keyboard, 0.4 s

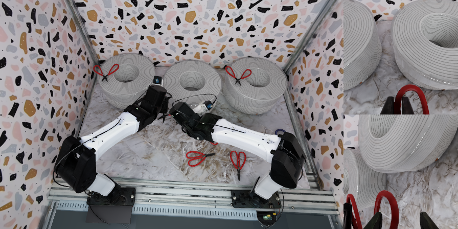R 53 740 458, -13 67 74, 56 66 -50, 42. L -54 724 530, 14 58 80, 99 -1 -17, 9. Camera 931, 0 85 52, 100 0 0

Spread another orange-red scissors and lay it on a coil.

R> d9 r9 s6 L> d1 s1 x9
